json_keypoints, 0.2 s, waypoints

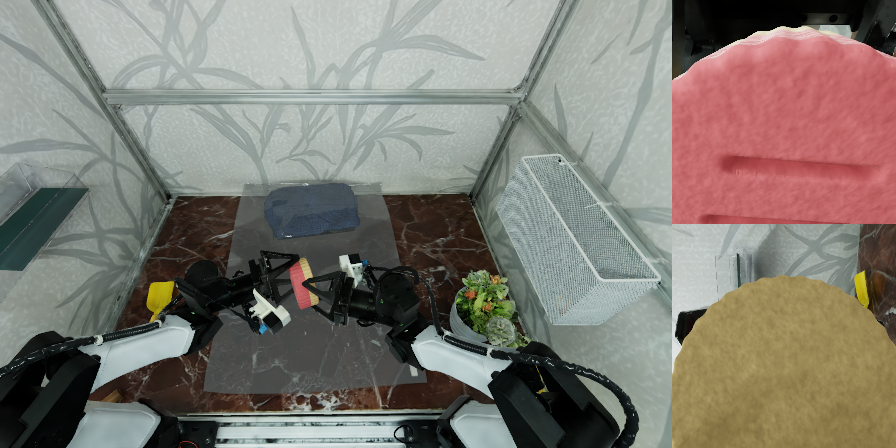R 240 -4 217, 25 97 -2, -1 -2 -100, 81. L 291 33 220, 36 -93 -1, -3 0 -100, 94. Camera -51 -59 800, 64 0 -77, 0 -100 0
{"right": {"points": [210.0, -119.7, 219.2, 240.5, -2.5, 267.4, 239.5, -4.5, 166.1]}, "left": {"points": [247.5, 144.8, 221.7, 289.5, 33.0, 163.2, 292.4, 32.8, 277.6]}}

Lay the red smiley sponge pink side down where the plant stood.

{"right": {"points": [224.0, -142.2, 219.0, 266.5, -26.7, 232.2, 266.2, -35.6, 172.3]}, "left": {"points": [226.1, 186.3, 203.6, 266.6, 78.6, 136.8, 299.0, 83.8, 247.0]}}
